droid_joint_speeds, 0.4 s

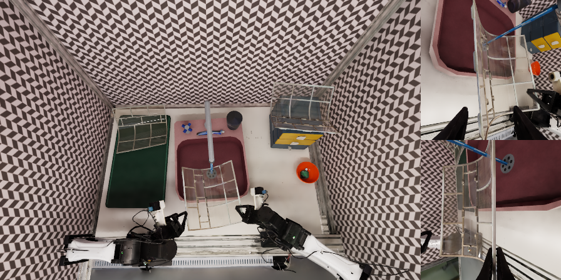R joints 55 38 33 -33 -5 69, 134 -88 180, 37 70 -61, -3 -65 -76, 2. L joints -91 37 53 -67 -39 -96, 108 149 244, 62 -48 -62, 9 -74 67, 51. Camera 89 27 1150, 35 0 -94, -1 -100 0

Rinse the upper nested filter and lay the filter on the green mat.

[-0.02, 0.03, 0.01, 0.01, -0.03, -0.01, 1.00, 0.01, 0.00, 0.00, 0.00, 0.00, 0.01, 0.45]
